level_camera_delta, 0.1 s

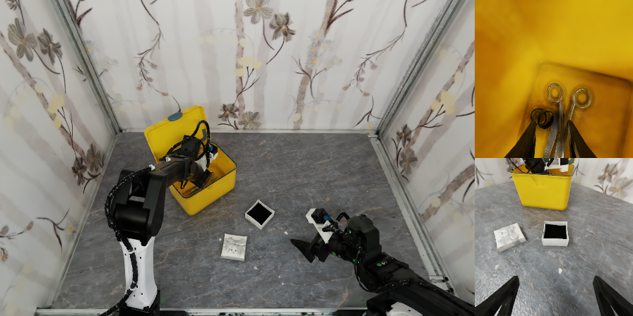R 206 775 367, -69 44 57, 64 1 77, 88. L -116 840 612, 22 87 44, 80 10 -59, 36. Camera 879, 1 77 64, 100 -1 0

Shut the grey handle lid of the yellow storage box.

R500500500500500500500 L497466501508500498501
